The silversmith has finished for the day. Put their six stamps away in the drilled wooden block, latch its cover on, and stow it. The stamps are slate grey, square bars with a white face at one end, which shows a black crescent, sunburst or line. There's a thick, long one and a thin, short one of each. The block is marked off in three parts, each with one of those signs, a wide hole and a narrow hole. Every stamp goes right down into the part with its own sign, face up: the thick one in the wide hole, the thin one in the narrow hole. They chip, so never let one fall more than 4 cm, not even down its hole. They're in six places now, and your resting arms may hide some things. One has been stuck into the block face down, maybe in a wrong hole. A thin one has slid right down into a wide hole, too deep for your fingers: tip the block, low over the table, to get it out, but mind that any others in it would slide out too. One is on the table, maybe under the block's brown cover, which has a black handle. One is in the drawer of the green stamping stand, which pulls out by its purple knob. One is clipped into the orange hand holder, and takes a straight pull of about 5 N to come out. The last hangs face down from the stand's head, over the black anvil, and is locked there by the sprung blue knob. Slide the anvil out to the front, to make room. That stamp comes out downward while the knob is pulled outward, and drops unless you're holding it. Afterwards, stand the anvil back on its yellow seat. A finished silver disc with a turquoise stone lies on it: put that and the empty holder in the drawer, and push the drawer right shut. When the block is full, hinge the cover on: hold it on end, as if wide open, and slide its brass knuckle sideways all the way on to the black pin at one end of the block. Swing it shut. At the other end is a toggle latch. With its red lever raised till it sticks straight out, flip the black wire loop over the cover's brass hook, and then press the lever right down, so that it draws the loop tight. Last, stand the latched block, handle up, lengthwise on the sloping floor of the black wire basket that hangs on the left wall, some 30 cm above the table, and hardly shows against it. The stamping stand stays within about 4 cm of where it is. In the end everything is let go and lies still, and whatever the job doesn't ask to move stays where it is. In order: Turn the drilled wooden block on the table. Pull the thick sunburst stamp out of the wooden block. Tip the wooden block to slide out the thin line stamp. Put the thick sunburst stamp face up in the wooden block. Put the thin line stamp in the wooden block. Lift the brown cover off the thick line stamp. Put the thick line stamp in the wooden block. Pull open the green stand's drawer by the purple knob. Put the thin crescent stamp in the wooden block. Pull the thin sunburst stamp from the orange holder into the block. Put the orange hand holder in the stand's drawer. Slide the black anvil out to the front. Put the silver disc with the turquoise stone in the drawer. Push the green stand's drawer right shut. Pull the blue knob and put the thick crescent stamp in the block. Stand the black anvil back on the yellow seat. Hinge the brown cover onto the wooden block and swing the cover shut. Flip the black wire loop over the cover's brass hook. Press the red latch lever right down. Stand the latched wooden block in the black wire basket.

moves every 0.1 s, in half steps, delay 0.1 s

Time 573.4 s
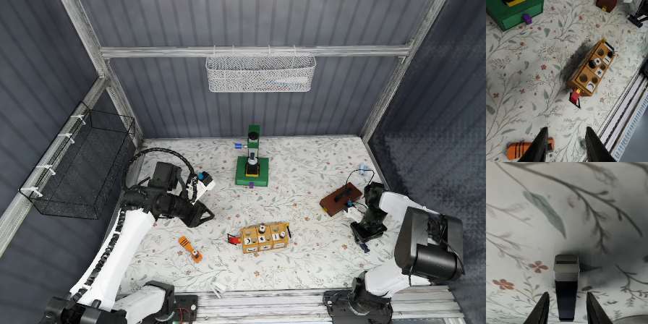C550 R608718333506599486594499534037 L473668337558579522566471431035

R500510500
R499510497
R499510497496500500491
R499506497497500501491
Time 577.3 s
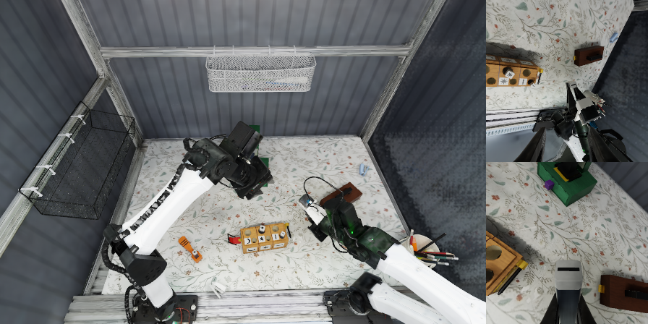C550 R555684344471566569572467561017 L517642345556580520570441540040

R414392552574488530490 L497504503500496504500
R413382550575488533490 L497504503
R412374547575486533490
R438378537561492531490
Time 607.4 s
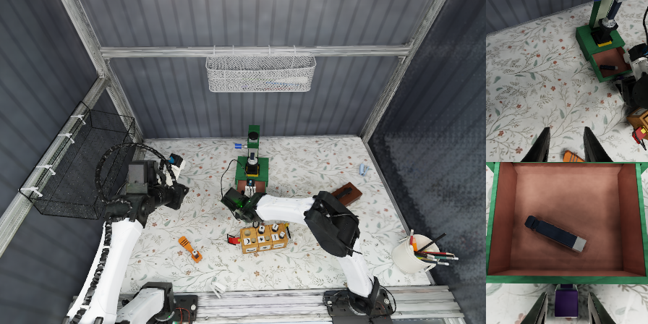C550 R506716367506583556600498492040 L451661356528571565592500460031

R496410494496474498500
R500422515491462496500
R501444522485454494500
R501460522482450490500
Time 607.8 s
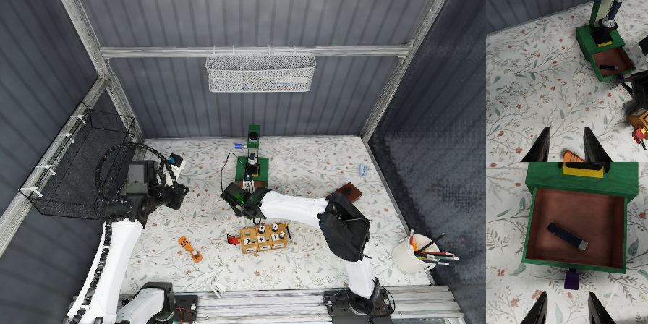C550 R504705366501582557600498501040 L451661356528571565592500460031

R497464518482444492500
R489470515482442492500
R487476514481440494500
R489480515481440494500
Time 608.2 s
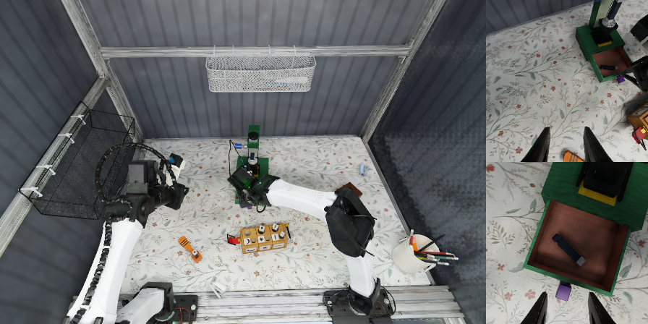C550 R505700372492586550596493527040 L451661356528571565592500460031

R490490513479440493500
R489506510478440490495
R489522510476438490495
R491536507474438489500
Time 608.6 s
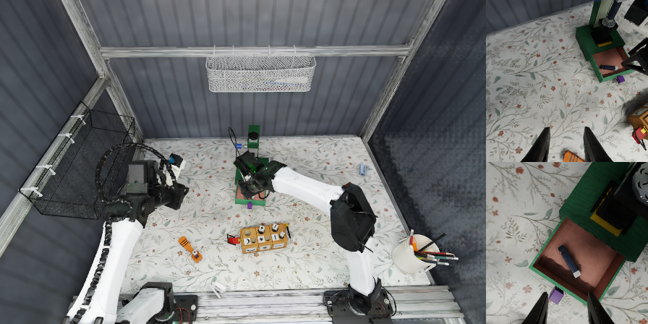C550 R504694378482589542586493551037 L451661356528571565592500460031

R493538506474440489500
R493536506476440490500
R492534503475440491500
R491538496476450494500
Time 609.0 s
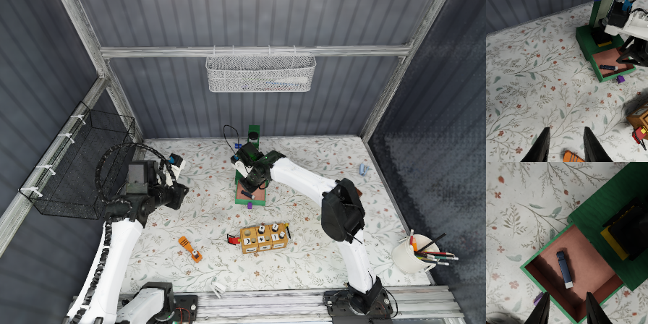C550 R504697382479592532572492569036 L451661356528571565592500460031

R491542490480462496500
R495544482482472497500
R492540483483480499500
R491534490485484500500
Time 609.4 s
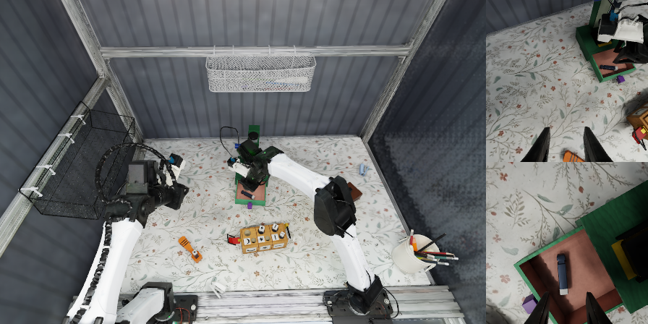C550 R504701384477595522556494583036 L451661356528571565592500460031

R492530494487486501500
R493530495487488501500
R494528493487490501500
R495526491488494503500
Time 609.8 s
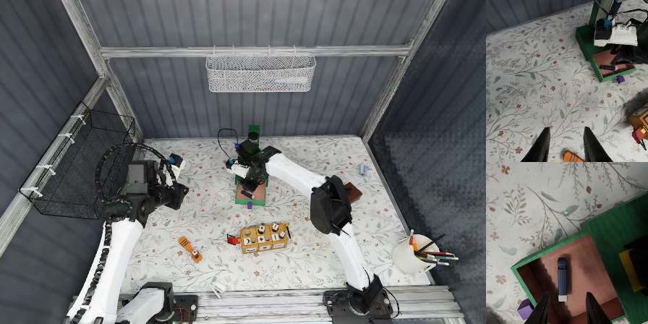C550 R503704385477595520551494586036 L451661356528571565592500460031

R497520488488496503500
R497518488488498503500
R497518488488498503500
R497518488488498503500
